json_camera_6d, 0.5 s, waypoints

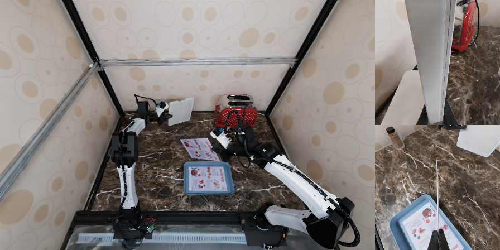R 128 113 734, -63 10 77, 60 -56 56, 0. L -112 -63 1001, 86 -13 50, 41 75 -52, 14. Camera 884, 0 -64 -76
{"right": {"position": [0.128, 0.113, 0.734], "rotation": [-0.489, -0.821, -0.296, 0.604, -0.563, 0.564], "gripper": 0.000}, "left": {"position": [-0.112, -0.063, 1.001], "rotation": [0.306, -0.648, -0.698, 0.413, 0.751, -0.516], "gripper": 0.014}}

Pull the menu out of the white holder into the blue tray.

{"right": {"position": [0.111, 0.160, 0.724], "rotation": [-0.050, -0.820, 0.571, 0.671, 0.396, 0.627], "gripper": 0.000}, "left": {"position": [-0.096, -0.021, 1.039], "rotation": [0.110, -0.869, -0.482, 0.272, 0.493, -0.827], "gripper": 0.000}}
